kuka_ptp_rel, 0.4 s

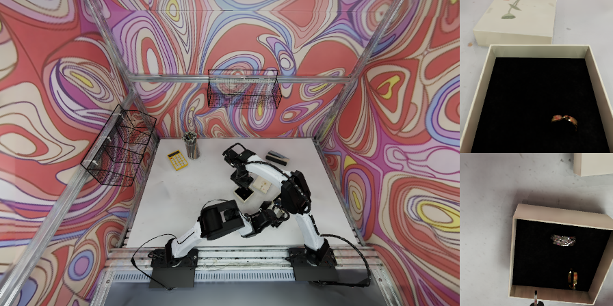R joints 44 131 115 -74 0 83, 323 1 81, 0 0 -100, -64 -77 0, 1. L joints -73 131 60 45 -21 -10, 223 -188 12, 60 -68 -42, -75 -66 0, 82. Camera -112 67 907, 63 -1 -78, -1 -100 0

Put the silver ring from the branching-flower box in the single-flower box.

R: PTP_REL {A1 0.41, A2 1.43, A3 2.30, A4 -1.02, A5 0.00, A6 0.09}
R: GRIP(0.0)
L: GRIP(78.6)
